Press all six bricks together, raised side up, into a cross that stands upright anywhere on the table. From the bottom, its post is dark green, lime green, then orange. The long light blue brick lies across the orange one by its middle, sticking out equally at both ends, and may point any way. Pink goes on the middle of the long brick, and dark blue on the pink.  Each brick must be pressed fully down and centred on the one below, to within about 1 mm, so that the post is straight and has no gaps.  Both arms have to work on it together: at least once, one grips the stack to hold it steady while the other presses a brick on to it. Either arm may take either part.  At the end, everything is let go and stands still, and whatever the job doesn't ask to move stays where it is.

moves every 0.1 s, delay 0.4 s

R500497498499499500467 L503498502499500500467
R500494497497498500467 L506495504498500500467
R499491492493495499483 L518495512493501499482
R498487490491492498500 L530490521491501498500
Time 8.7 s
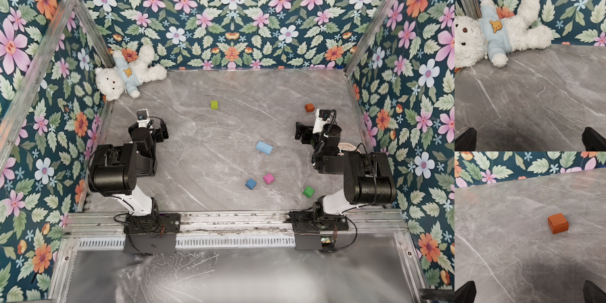C563 R582722396491541591599514504094 L420718398484527595599503515094

R496489485486488497500 L544490531486501497500
R494498478480485496500 L551497533480500497500
R492508469474482495500 L555506532473499497500
R491513463471480495500 L556517531468499498500
R489514457468478493500 L555528527465498499500
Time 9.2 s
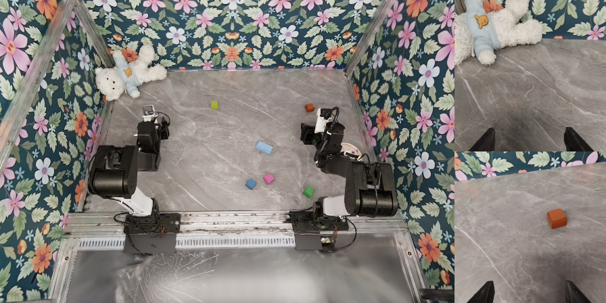C563 R583719394488547587599513506062 L430716404489535593599503510062

R488512453467476492500 L553531523464498500500
R488508445464473489500 L549529519465498501500
R489508437462472486500 L546525516467499501500
R490511425457470481500 L540524511470499502500
R492513415454468476500 L537524507472500502500
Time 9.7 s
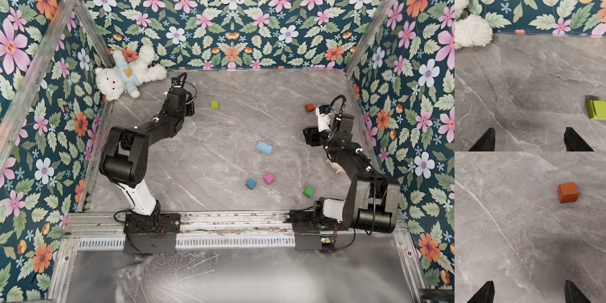C563 R582719384479573565597508523062 L458714424497560580600500503062

R494512405453467471500 L531525502474500502500
R500509399455467467500 L526525499477500502500
R505508398461471467500 L516528494481499502500
R509505402467475467500 L509532491484499502500
R513512419476484475500 L503532488488499502500
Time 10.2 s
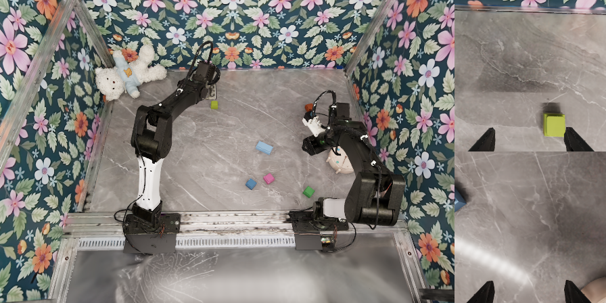C563 R579721363485597519584503554062 L478718437500580560600499502062

R515516437484493481500 L500528491492499502500
R515516462491501488500 L500517493495500501500
R511513479495502492500 L500512495497500501500
R507506490498502496500 L500511495497500501500
R505503494499502497500 L500510496
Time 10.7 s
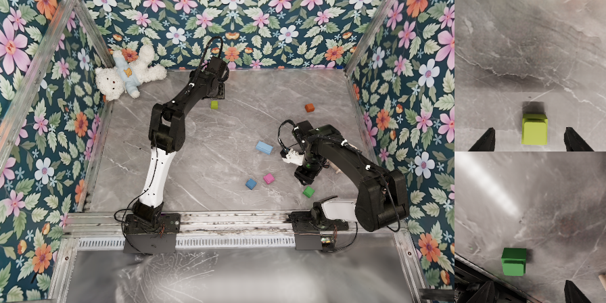C563 R577726332517597485560502580062 L483726437499588548600500502062

R504500493498501497500 L501509497
R504499492497501497500 L501508497
R505499491496501497500 L501508497
R505499491496501497500 L500508497
R505499491496500497500 L500506498
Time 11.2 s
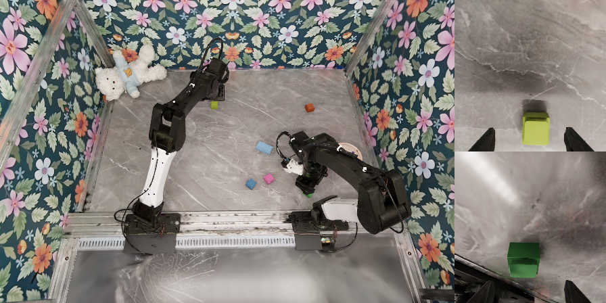C563 R579730329520596483562501578062 L483727436499588547600501502062

R504499491496500498500 L499504498
R503499492497500498500 L499502499
R502499495
R501499498
hold
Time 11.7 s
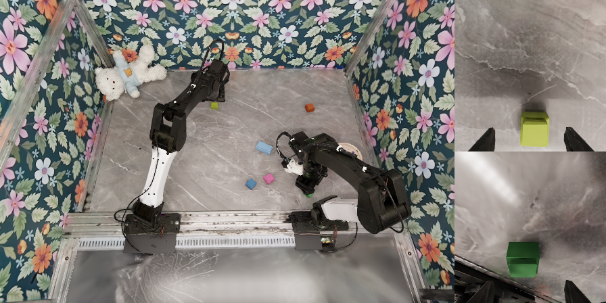C563 R580730328522596482562501578062 L483729436498589546600501501062

hold
hold
hold
R499507500500501501500 L502506499500501500500
R498513500500503501500 L505512499500503500500
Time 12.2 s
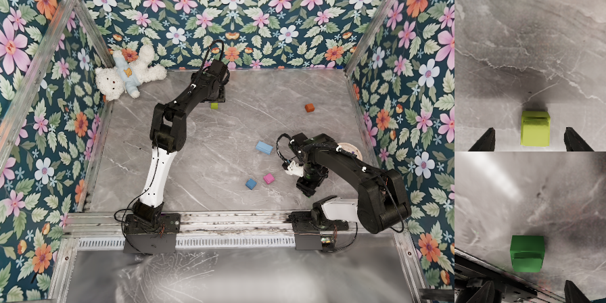C563 R580729327523595480562501578062 L483729436498589545600501502062

R498521500 L505521498
R496524503502503501500 L506524500501503499500
R495521506504502502500 L506520503502502499500
R494516508504501503500 L505513506503502499500
R494509509504500503500 L505504507504502499500
R494505508504500503500 L504498506504502499500
R495503506503500502500 L504497505503502499500
R496503505502500502500 L503496504503502499500
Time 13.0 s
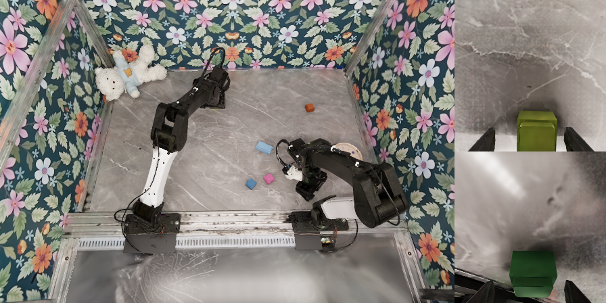C563 R581736325525594477564502576062 L483739433498591542600502501062

R496503504 L503496504503502499500
R496502504 L503496503
R497502503 L502495503
R498501502 L502495501
L501495500
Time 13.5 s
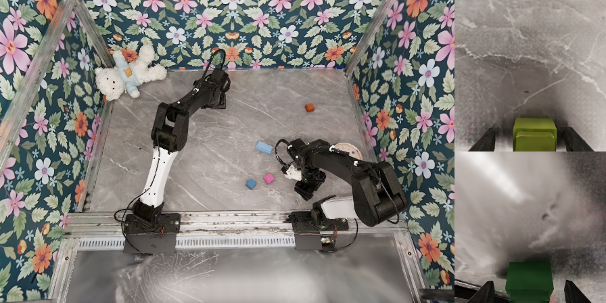C563 R580737326524595478564501577062 L484740434499590544600501500062

L500496500
L500496499
L500496499
L500496499
L500496499
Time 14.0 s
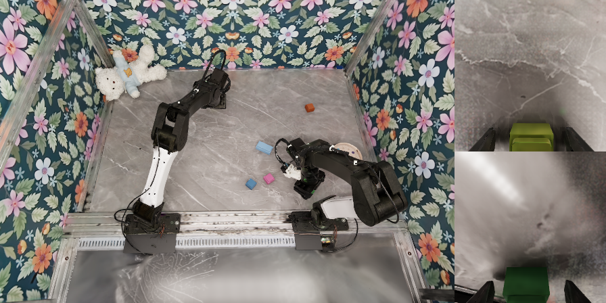C563 R580738327523595480564501577062 L484740435500589545600501499062

L500496499
L500496499
L500496499
L500496499
L500496500
L500496501
L500496502
L500497502
L500497503
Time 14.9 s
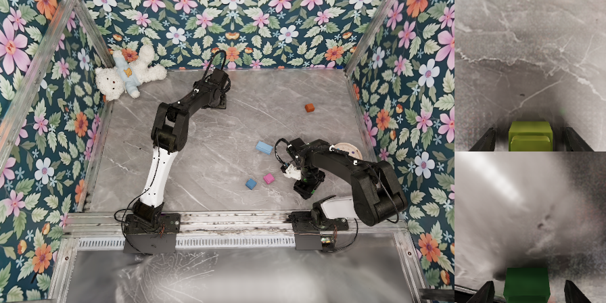C563 R580738327523595480564501577062 L484740435500589545600501498062

L500497503
L500498502
L500498502
R500500500500500500460 L500498502501499500460
R500500500500500500460 L500499502501499500460
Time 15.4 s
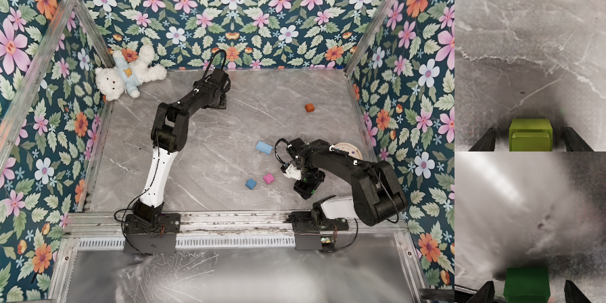C563 R580738327523595480564501577062 L484739434500589545600501498062

R500500500500500500460 L500499502500499500460
R500500499500500500470 L500499502500500500470
R500500499500500500470 L500499502500500500470
R500500500500500500470 L500499502500500500470
R500493499 L500495501
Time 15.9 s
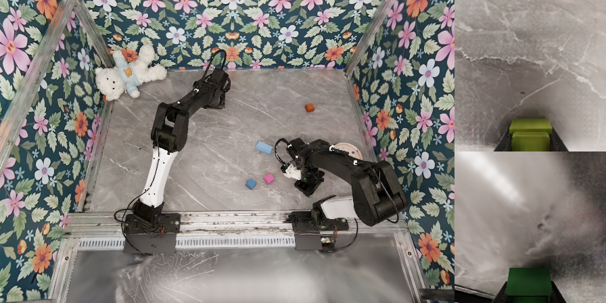C563 R580738327523595480564501577030 L484739434500589545600501498031

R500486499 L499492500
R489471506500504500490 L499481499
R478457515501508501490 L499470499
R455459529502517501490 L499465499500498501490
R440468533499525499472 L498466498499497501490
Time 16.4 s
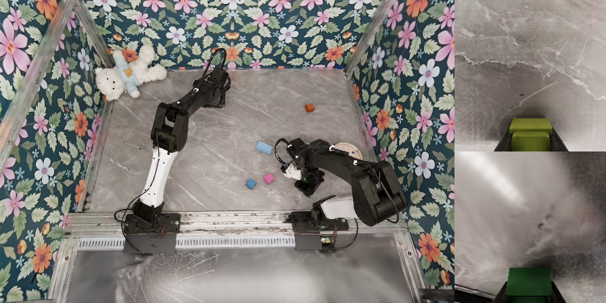C563 R580738327523595479564501576030 L485737435500589546600501498031

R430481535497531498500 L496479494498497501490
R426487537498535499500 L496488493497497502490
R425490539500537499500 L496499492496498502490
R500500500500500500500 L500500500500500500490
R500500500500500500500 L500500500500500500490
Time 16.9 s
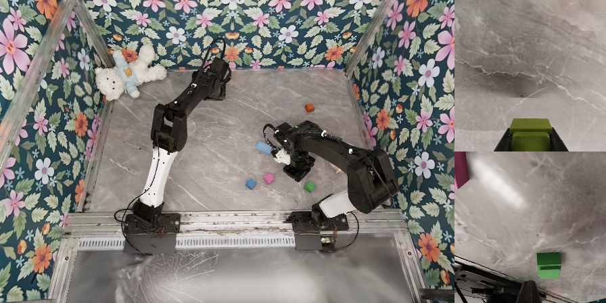C563 R565725337520596478573501569000 L486725437501588548600500500031

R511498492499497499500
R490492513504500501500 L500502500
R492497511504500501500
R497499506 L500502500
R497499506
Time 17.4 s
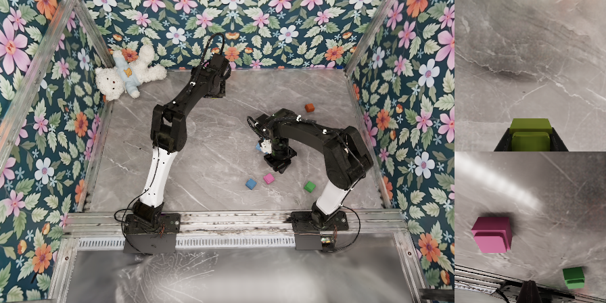C563 R551725344516594471584502553000 L485722436500588547600500501031

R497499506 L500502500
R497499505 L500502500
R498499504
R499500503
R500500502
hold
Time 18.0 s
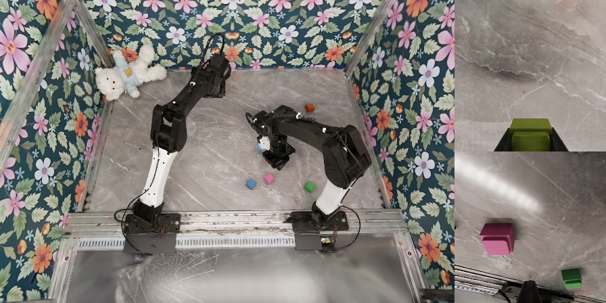C563 R549724346515595473585502553000 L485722436500588547600500501031

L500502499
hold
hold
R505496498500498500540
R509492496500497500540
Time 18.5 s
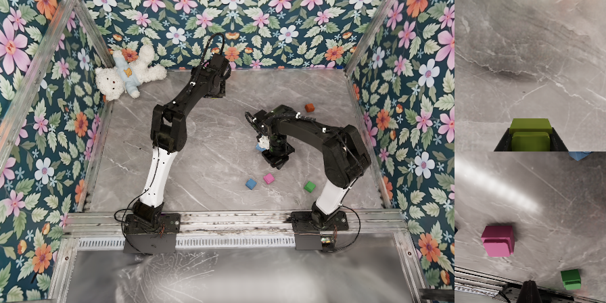C563 R549724346515595474585501553000 L485722436500588547600500501031

R525489488500492500540
R541487481499488500522
R559489471499483500514
R569493467498480499500
R568500466497478498500
R564505468497476498500
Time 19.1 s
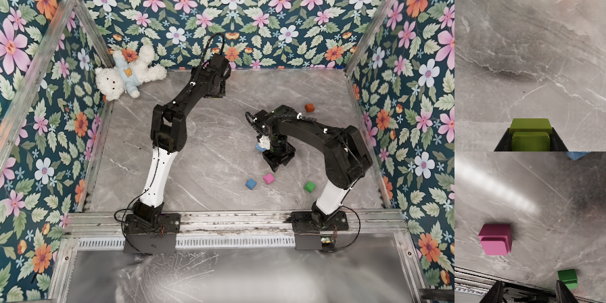C563 R552722345515596476582501557057 L485722436500588547600500501031

R546515476496479499500
R532523483497483499500
R515523492498487500500
R507520498500491501500
R502511501501495501500
